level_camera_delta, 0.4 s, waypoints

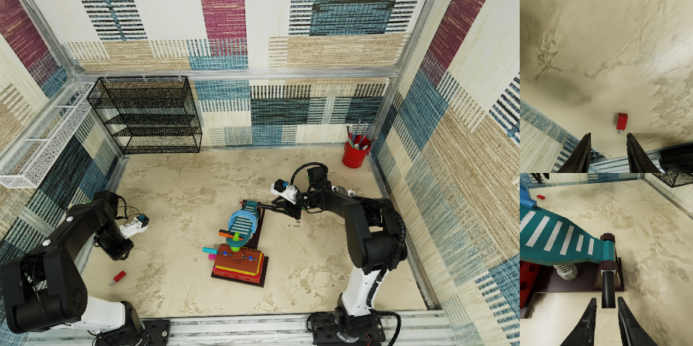R 41 777 487, -85 51 16, 19 0 98, 24. L -461 804 331, -15 99 -5, 79 9 -61, 36. Camera 881, -1 77 63, 100 2 0

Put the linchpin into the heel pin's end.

R500500500500500500499 L495522463484505501501
